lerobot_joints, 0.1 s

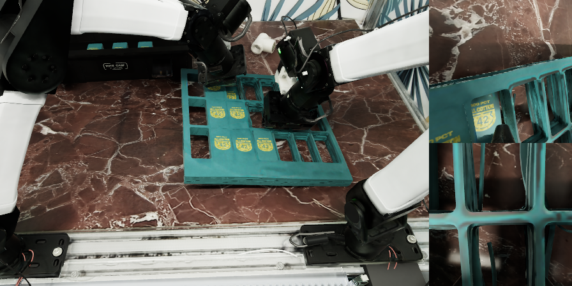R joints 19 82 36 -21 -3 19, 273 -199 33, 34 18 -92, 4 -98 -17, 49. L joints -50 126 100 -31 -4 -45, 368 -106 79, 38 -37 -85, -12 -93 35, 0. Camera -201 -38 563, 62 -3 -78, -4 -100 1
{"right_j1.pos": 19.3, "right_j2.pos": 81.7, "right_j3.pos": 36.4, "right_j4.pos": -21.0, "right_j5.pos": -2.8, "right_j6.pos": 18.9, "right_grip.pos": 54, "left_j1.pos": -49.7, "left_j2.pos": 126.4, "left_j3.pos": 100.5, "left_j4.pos": -31.4, "left_j5.pos": -3.7, "left_j6.pos": -45.3, "left_grip.pos": 0}

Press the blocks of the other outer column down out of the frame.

{"right_j1.pos": 17.8, "right_j2.pos": 80.6, "right_j3.pos": 35.9, "right_j4.pos": -20.4, "right_j5.pos": -6.8, "right_j6.pos": 22.3, "right_grip.pos": 8, "left_j1.pos": -54.3, "left_j2.pos": 119.5, "left_j3.pos": 95.2, "left_j4.pos": -33.3, "left_j5.pos": -6.0, "left_j6.pos": -49.4, "left_grip.pos": 0}
